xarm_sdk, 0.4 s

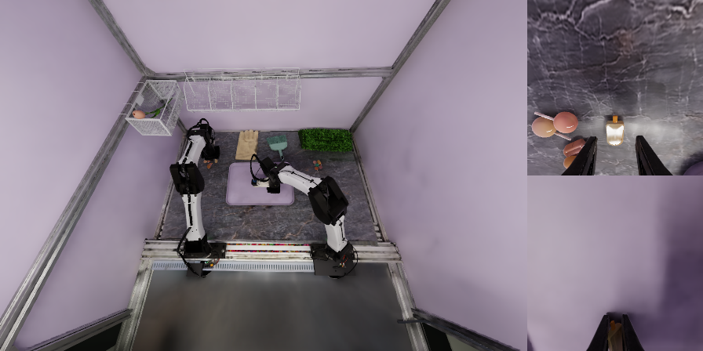R 319 -19 18, 3 15 -99, 100 -4 2, 14. L 513 327 29, 8 0 -100, 15 -99 1, 35. Camera 0 0 850, 44 3 -90, 1 -100 -3
right.set_servo_cartesian([318.5, -19.2, 17.6, 178.8, -8.6, 88.0])
right.set_gripper_position(131)
left.set_servo_cartesian([513.1, 326.9, 29.4, 179.4, -4.3, 8.6])
left.set_gripper_position(327)

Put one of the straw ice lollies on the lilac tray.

right.set_servo_cartesian([316.8, -20.3, 8.2, 179.8, -7.6, 86.9])
right.set_gripper_position(114)
left.set_servo_cartesian([509.5, 322.9, -0.1, 179.8, -1.3, 8.5])
left.set_gripper_position(317)
